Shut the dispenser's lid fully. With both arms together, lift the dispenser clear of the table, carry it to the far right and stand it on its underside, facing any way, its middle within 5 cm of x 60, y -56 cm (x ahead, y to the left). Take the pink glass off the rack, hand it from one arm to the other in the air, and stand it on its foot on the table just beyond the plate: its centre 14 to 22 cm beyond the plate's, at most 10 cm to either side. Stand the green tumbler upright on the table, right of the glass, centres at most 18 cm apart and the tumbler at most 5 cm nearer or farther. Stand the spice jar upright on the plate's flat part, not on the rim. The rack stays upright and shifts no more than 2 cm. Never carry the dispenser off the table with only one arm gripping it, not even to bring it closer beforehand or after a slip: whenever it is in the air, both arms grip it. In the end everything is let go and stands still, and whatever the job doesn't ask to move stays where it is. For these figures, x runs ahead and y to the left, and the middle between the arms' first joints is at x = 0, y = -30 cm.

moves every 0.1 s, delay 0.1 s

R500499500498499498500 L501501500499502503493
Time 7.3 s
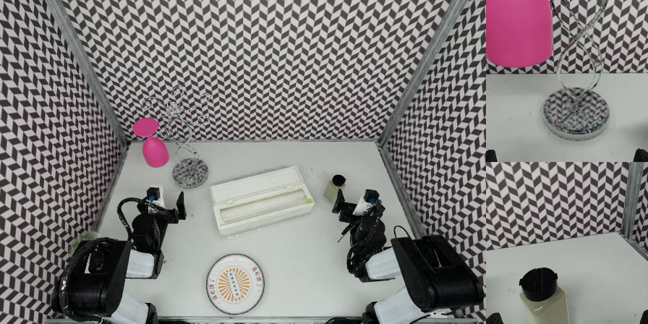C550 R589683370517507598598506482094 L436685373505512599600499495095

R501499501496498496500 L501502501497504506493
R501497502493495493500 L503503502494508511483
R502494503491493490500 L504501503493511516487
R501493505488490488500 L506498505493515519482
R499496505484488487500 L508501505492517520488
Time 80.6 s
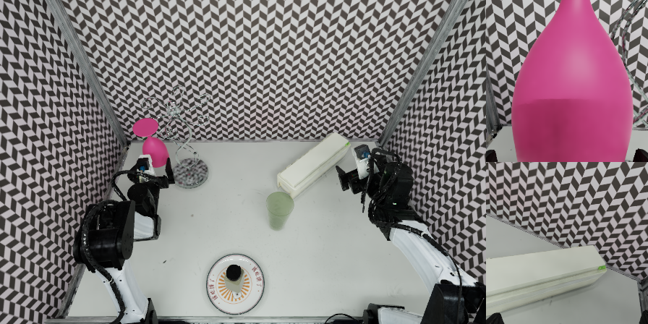C550 R582658383483527595591468525093 L422674401493491599600503507095

L502508509496501501500
L502507509496501501500
L502507510496501501500
L502508510496501501500
L502509508496501501500
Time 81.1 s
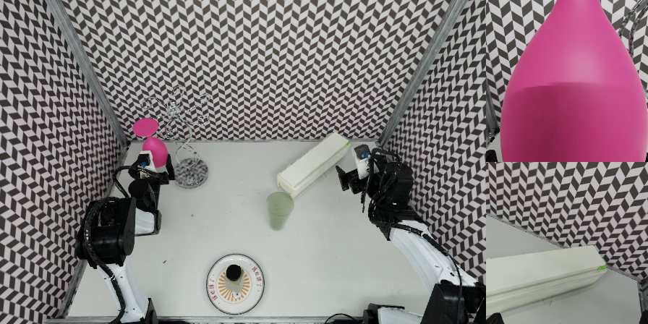C550 R582658383483527595591468525093 L422674404493492599600503507095

L502509505496501501500
L503508502496501501500
L503507501497501501500
L503506501497501501500
L503506501497501502500
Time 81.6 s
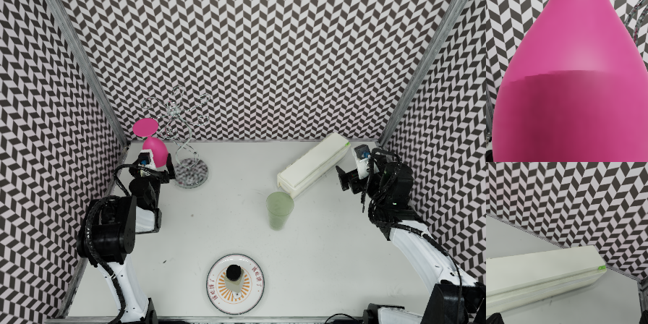C550 R582658383483527595591468525093 L422674405493493600600503507095

L503506501497501502500
L503504501
L503502501
hold
hold
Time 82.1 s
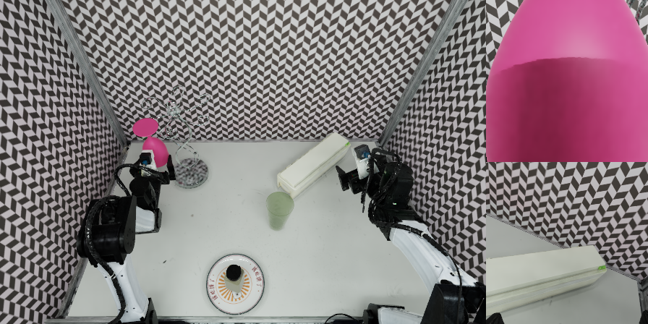C550 R582658383483527595591468525093 L422676405493496600600505507095

hold
L500499500501500500495
L500499500501500499495
L500499500501500499492
L500498500501500499492
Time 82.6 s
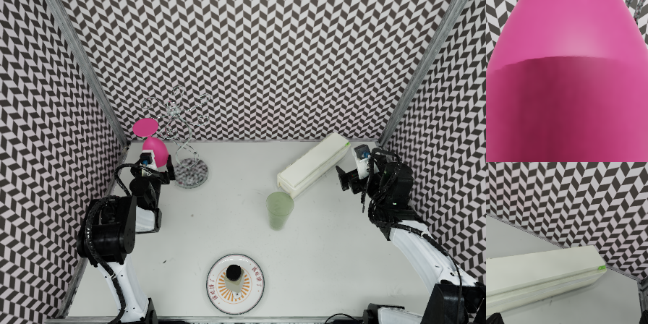C550 R582658383483527595591468525093 L422676406494496600600505507088

L500498500501500499492
L500498500501500499492
L499498500501500500492
L500498500501500500492
L500498500501500500495
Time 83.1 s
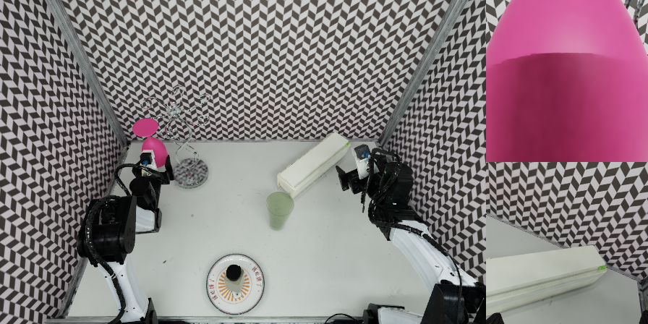C550 R582658383483527595591468525093 L422676406494496600600505507081

L500498500501500500495
L499493499501500500506
L498488498
L496485498
L494482497
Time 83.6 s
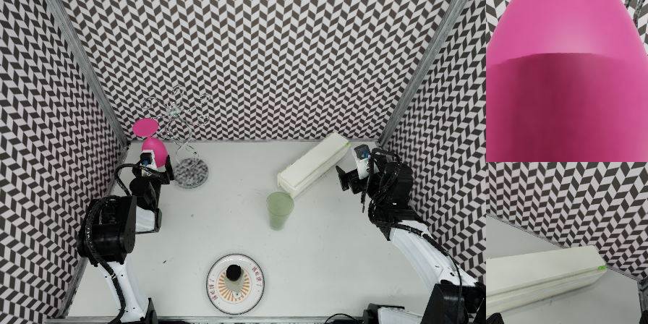C550 R582658383483527595591468525093 L422676406494496600600505506081

L491481496
L489480496
L491481497
L492483497
L491483497
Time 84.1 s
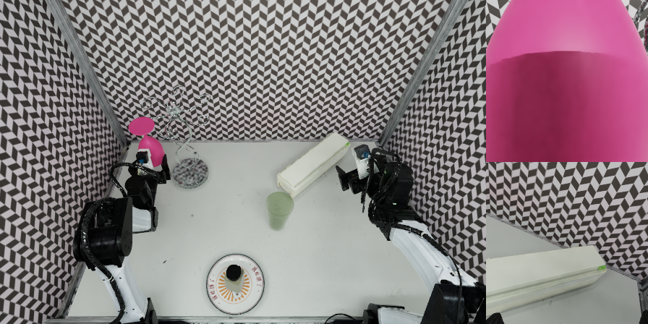C550 R582658383483527595591468525093 L419675405494497600600505506081

L491483497
L493482497
L496482498
L498482498
L498483498
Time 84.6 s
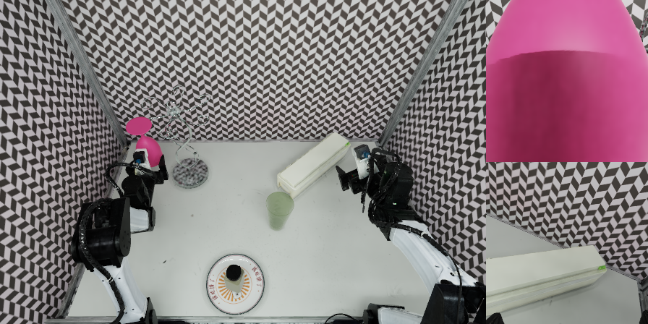C550 R582658383483527595591468525093 L417675405494498600600505506081

L497483498
L497483498
L497484498
L498489498
L497495499
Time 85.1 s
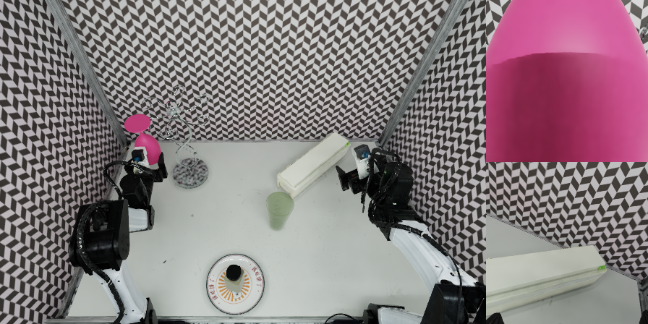C550 R582658383483527595591468525093 L418671405495495600600505505081

L497499499
L497500500
L498500500
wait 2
L497500503
L495500506
L494501509499499500500
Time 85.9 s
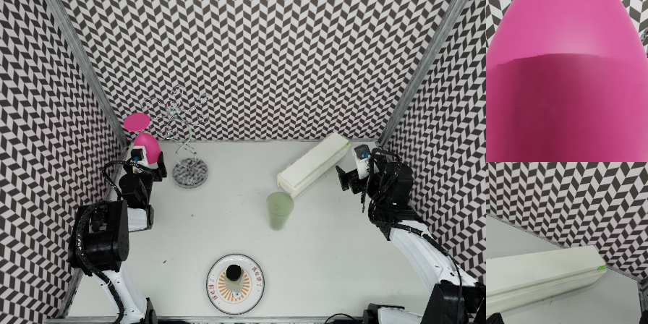C550 R582658383483527595591468525093 L417670405495494600600505505081

L495504511497499500500
L498510511494499501500
L500514510492499502500
L503518507491499503500
L506518506490499503500
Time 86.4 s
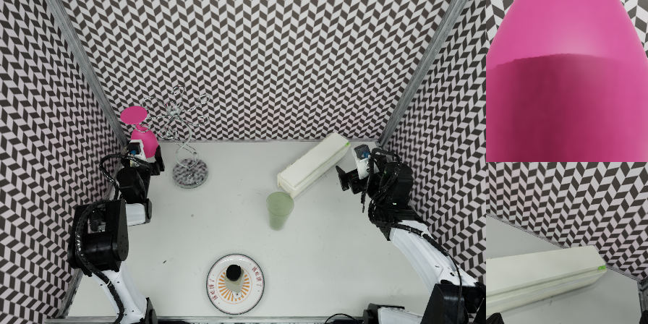C550 R582658383483527595591468525093 L415667408494495600600506506081

L510516504490499503500
L511513502490499504500
L513508500491500504500
L515505498492501505500
L516503497492501505500
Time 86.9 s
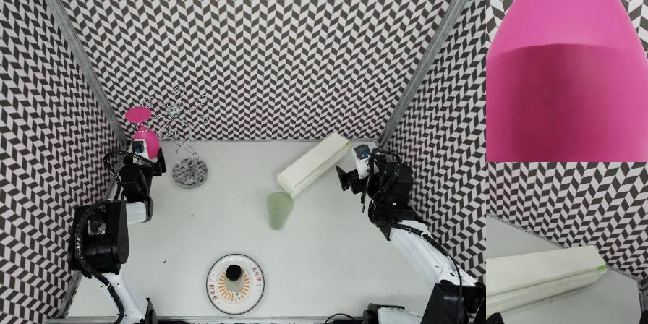C550 R582658383483527595591468525093 L417670409492504600599508508081

L517504496492501505500
L519505494493501505500
L519506493493501505500
L519508491495501504500
L519511489496501503500
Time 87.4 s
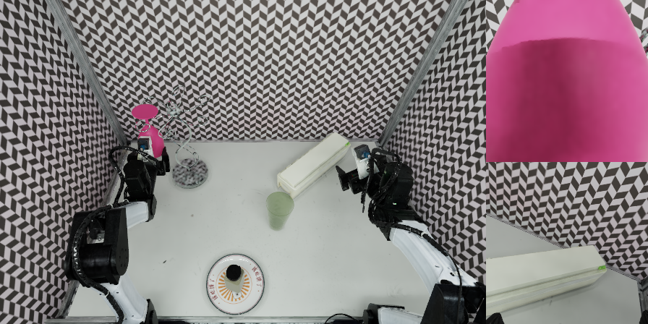C550 R582658383483527595591468525093 L422666407491507599599512508081

L518514487497501502500
L517513486499502500500
L514508486503502499500
L512502485506502497500
L509499483508502496500
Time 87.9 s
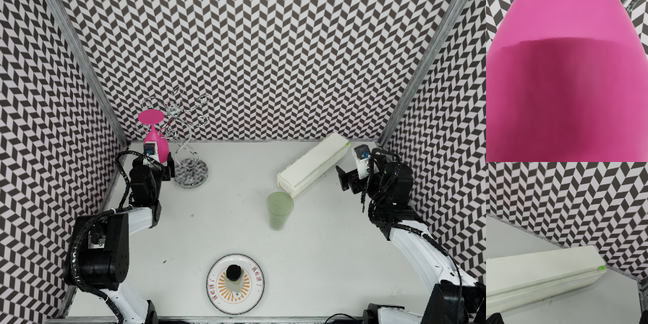C550 R582658383483527595591468525093 L425670402491509599599511508081

L508496481510502495500
L506495477510503495500
L505495475511503496500
L505495472510503497500
L505494470510503498500
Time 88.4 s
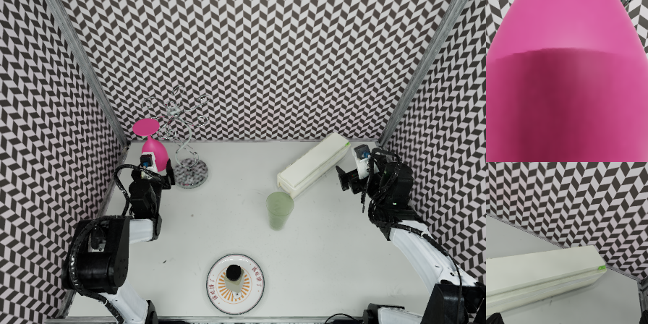C550 R582658383483527595591468525093 L425671394491501600600504509081

L511492474508505497500
L518489479507508496500
L525488483506511494500
L529492483504513493500
L535496480503515492500
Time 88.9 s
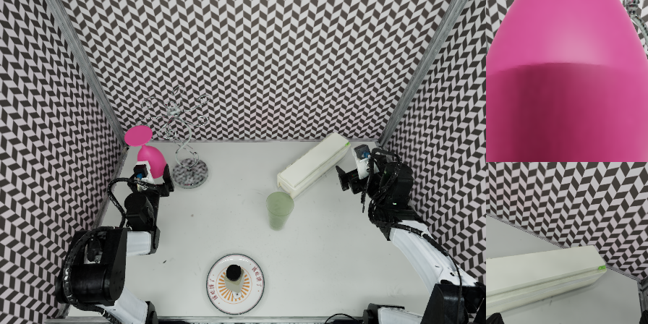C550 R582658383483527595591468525093 L428666386495492600600497505081

L540498478501517491500
L545497475501520489500
L547496474501522488500
L538501479499518490500
R495499499501496498500 L540504480497520490500
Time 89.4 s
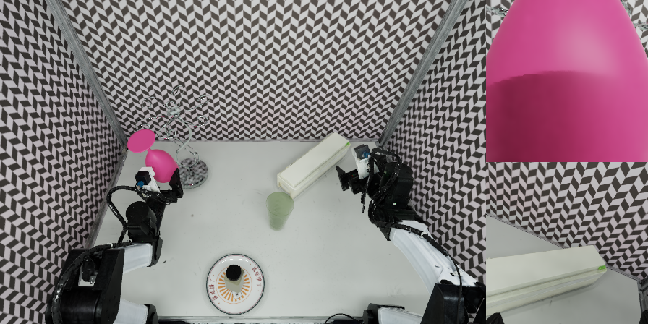C550 R582658383483527595591468525093 L440661378513486598598484485081

R491499498502493496500 L542504478496521489500
R491499498502494496500 L536507482496518491500
R484498496505489493500 L539509481494520491500
R477496495507484491500 L542510481492522490500
R471496493510479488500 L549508478491525489500
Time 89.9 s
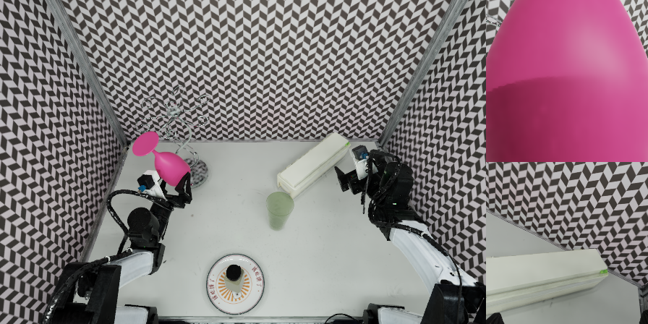C550 R579657382478526594588463531093 L452657372530482594589471466081

R468495491511477487500 L551507477490527488500
R465495490512476486500 L549510479487527488500
R464495490513476486500 L547512480485527488500
R463495490514475486500 L546510481484526489500
R464497490514475486500 L545506482484526489500
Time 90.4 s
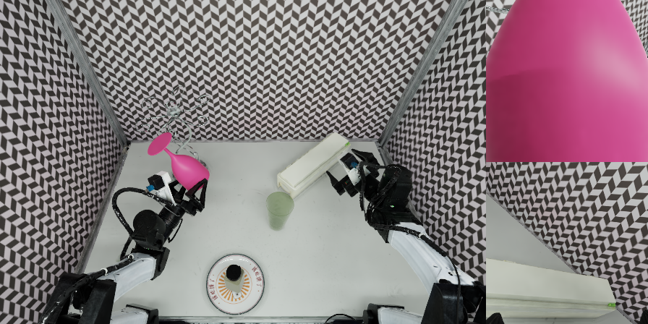C550 R569655380458518589571445545093 L468655365553483583569453446081

R465499490514476486500 L544502483484525489500
R465502489514476487500 L542502484483525489500
R465502489514476487500 L540504486481524490500
R465503489515476487500 L539505487480523490500
R465503489515477488500 L537506490478522491500
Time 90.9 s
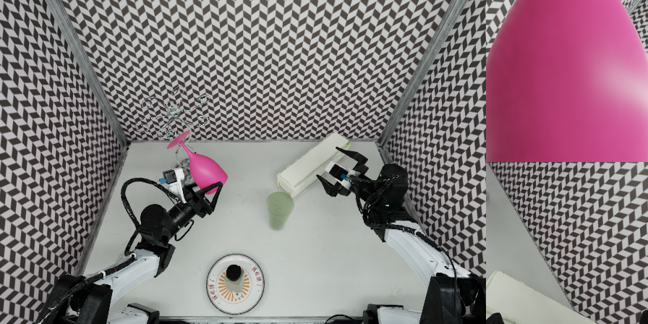C550 R559653377438512578548428549093 L481651360571485569545434440081

R466500489516477489500 L535509492476522491500
R467497489517477489500 L533512495474520492500
R467495490519477490500 L532514496473520493500
R467492490520478490500 L531514497472519493500
R467490490521478491500 L530513498472518493500
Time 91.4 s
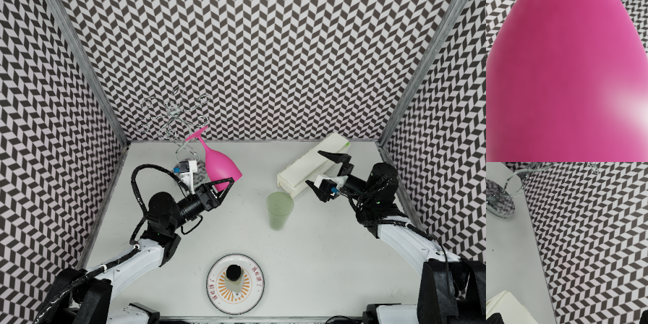C550 R547654374421508561526414544093 L491649359583490555522416451081

R468490490521478492500 L528513498471517494500
R470492490521478492500 L528513498471517494500
R470495489521479493500 L526513499471516494500
R469496488521479494500 L526514499470516495500
R466497488521479494500 L525515499470515495500
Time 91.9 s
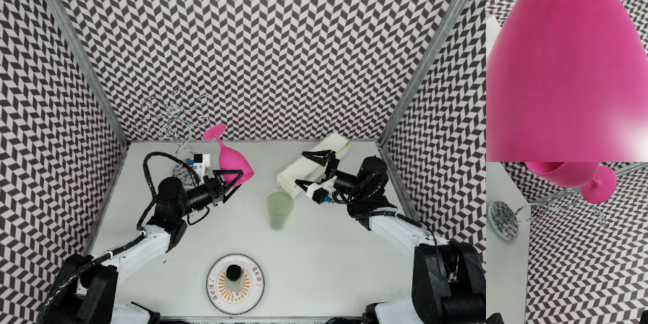C550 R537651370409503542509404526093 L498648361590495544506403477081

R465497489521479495500 L524513499470515496500
R474497492516485496500 L519514497477512498500
R477499495512489498500 L514515496485509500500
R479501497508492498500 L511516494491506501500
R478502499506493499500 L510515495494505501500
